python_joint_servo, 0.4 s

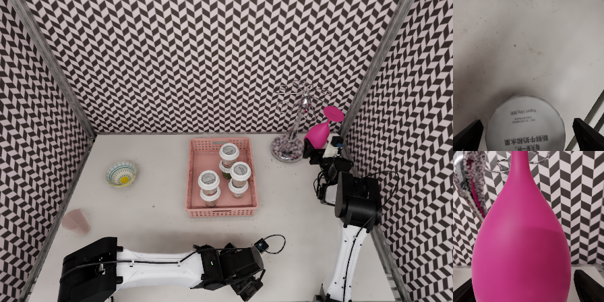R joints -16 133 68 74 -23 11, 579 -395 134, 98 14 11, 15 -98 -13, 93. L joints -77 102 64 -24 -12 -19, 129 -91 57, 30 -40 -87, -81 -59 -1, 92. Camera -104 -26 884, 64 -1 -76, -1 -100 1
right.servo_j([-0.271, 2.326, 1.178, 1.284, -0.405, 0.189])
right.gripper.move(0.093)
left.servo_j([-1.345, 1.776, 1.110, -0.426, -0.206, -0.337])
left.gripper.move(0.092)

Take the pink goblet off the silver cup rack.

right.servo_j([-0.252, 2.343, 1.203, 1.246, -0.380, 0.187])
left.servo_j([-1.340, 1.776, 1.109, -0.423, -0.196, -0.320])
left.gripper.move(0.094)
